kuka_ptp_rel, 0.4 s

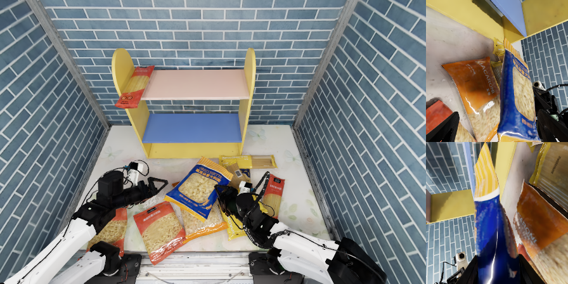R joints 46 55 13 25 7 96, 235 -90 145, 74 60 -32, -29 -14 -95, 40. L joints -19 47 29 -14 29 -47, 235 138 185, 55 -70 -47, -10 -60 79, 91. Camera -123 -65 881, 64 -1 -77, -1 -100 0

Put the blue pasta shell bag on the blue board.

R: PTP_REL {A1 2.76, A2 -8.18, A3 -0.78, A4 -5.07, A5 6.77, A6 1.69}
R: GRIP(0.0)
L: PTP_REL {A1 -21.04, A2 -1.68, A3 -10.15, A4 22.13, A5 -15.14, A6 -26.64}
L: GRIP(92.4)
